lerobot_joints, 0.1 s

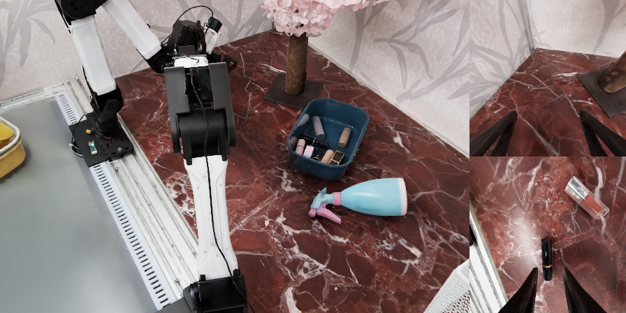R joints 69 123 96 -46 -3 -9, 169 141 53, 6 28 -96, 98 -22 0, 39. L joints 0 87 23 40 -18 -7, 379 352 90, 86 30 -40, 32 -95 -2, 93. Camera -127 -553 738, 36 59 -72, 85 -52 0
{"right_j1.pos": 68.9, "right_j2.pos": 122.9, "right_j3.pos": 95.7, "right_j4.pos": -46.3, "right_j5.pos": -2.6, "right_j6.pos": -8.7, "right_grip.pos": 42, "left_j1.pos": 0.1, "left_j2.pos": 87.4, "left_j3.pos": 22.9, "left_j4.pos": 39.7, "left_j5.pos": -17.9, "left_j6.pos": -6.9, "left_grip.pos": 100}

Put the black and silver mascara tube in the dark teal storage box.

{"right_j1.pos": 69.3, "right_j2.pos": 123.2, "right_j3.pos": 94.5, "right_j4.pos": -45.9, "right_j5.pos": -2.8, "right_j6.pos": -9.8, "right_grip.pos": 43, "left_j1.pos": 0.1, "left_j2.pos": 87.4, "left_j3.pos": 22.9, "left_j4.pos": 39.7, "left_j5.pos": -17.9, "left_j6.pos": -6.9, "left_grip.pos": 100}
